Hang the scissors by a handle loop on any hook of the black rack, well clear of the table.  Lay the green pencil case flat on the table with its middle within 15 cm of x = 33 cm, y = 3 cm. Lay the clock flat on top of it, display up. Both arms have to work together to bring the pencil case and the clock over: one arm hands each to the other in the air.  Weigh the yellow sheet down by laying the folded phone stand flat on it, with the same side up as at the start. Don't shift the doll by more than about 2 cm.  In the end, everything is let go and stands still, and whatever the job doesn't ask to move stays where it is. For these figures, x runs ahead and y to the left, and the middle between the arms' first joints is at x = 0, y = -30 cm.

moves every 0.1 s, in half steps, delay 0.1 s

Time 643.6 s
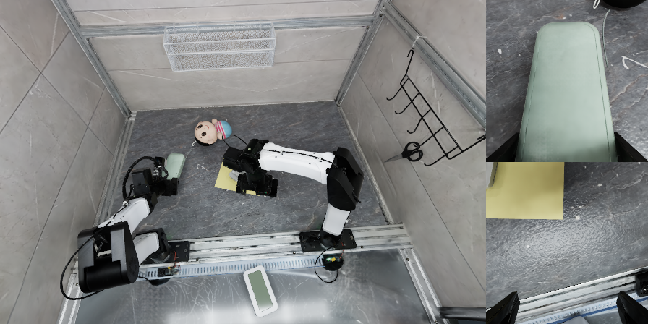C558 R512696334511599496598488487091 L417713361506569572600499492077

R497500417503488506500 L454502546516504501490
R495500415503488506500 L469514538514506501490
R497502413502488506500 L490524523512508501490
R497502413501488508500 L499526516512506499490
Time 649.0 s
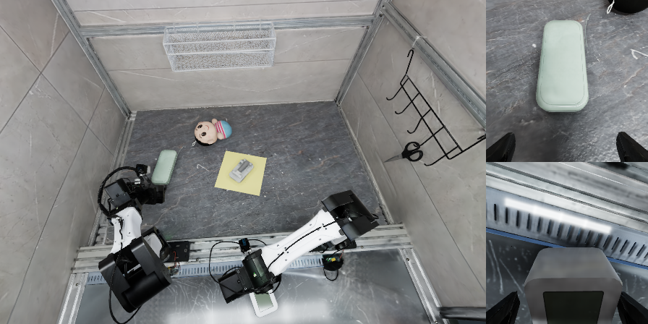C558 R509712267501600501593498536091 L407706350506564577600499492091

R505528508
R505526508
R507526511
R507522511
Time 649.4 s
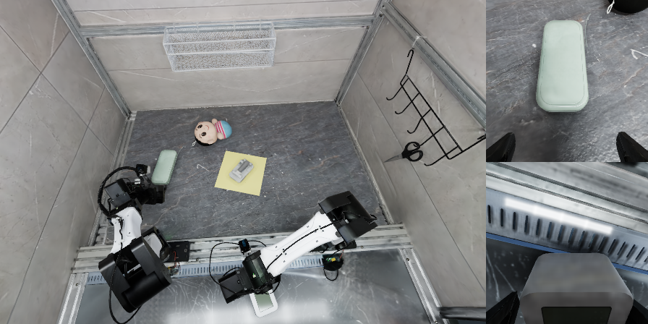C558 R509715267501600500593499536091 L407706350506564577600499492091

R507518511
R507512511
R507512511
R509510511
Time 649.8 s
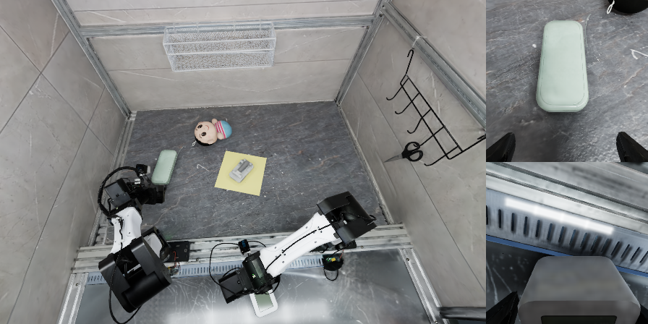C558 R509716267501600500593499536091 L407706350506564577600499492091

R509510511
R509510511
R505506506
hold
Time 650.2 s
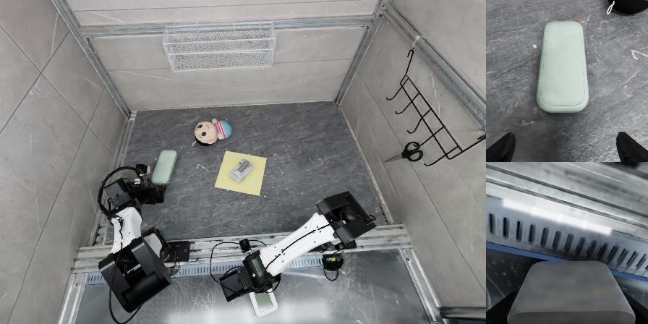C558 R510718268502600501593498536091 L407706350506564577600500492091

hold
hold
R500500500500498500460
R500500500500498500460
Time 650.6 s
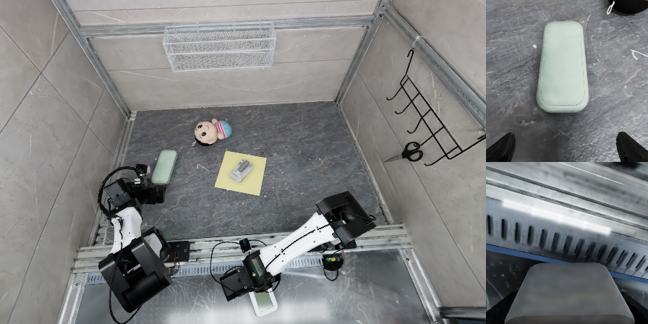C558 R510718268502600501593498536073 L407706350506564577600500492091

R500500500500500500460
R500500500500500500460
R500500500500500500460
hold
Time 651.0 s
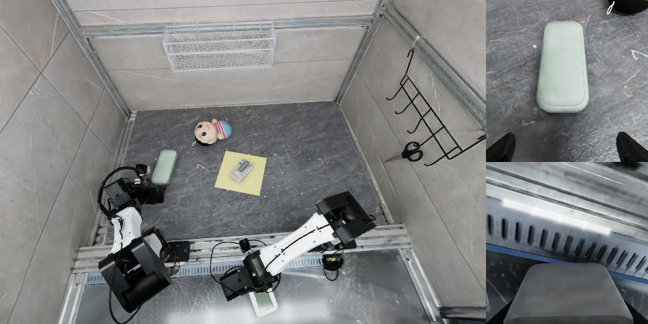C558 R510718268502600501593498537074 L407706350506564577600500492091

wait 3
R500486500
R500472500
R502444506500502500490
R501416512500506500490
R495416510
R496410528500510502490
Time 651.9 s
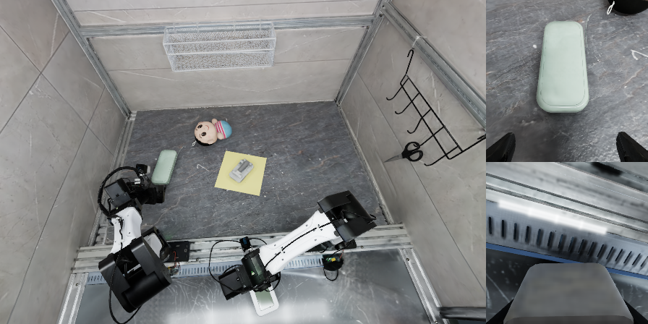C558 R510712269504600502594496535074 L407706350506564577600500492091

R502416548500516498490
R504428548502516498490
R505436559500516500490
R507442565500516500490
